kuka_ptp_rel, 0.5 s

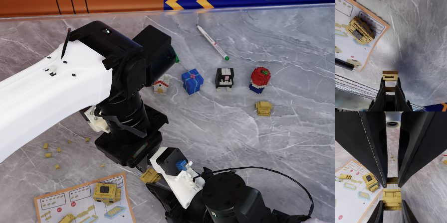R joints 56 91 27 39 5 3, 240 19 86, 59 69 -42, 77 -64 1, 26. L joints -39 112 97 -75 15 -87, 262 44 119, -17 -19 -97, 76 -65 -1, 14. Camera -13 17 703, 54 -2 -84, -1 -100 2

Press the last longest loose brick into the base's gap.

R: GRIP(0.0)
L: PTP_REL {A1 0.02, A2 -0.21, A3 -0.23, A4 0.00, A5 0.00, A6 0.04}
L: GRIP(9.8)
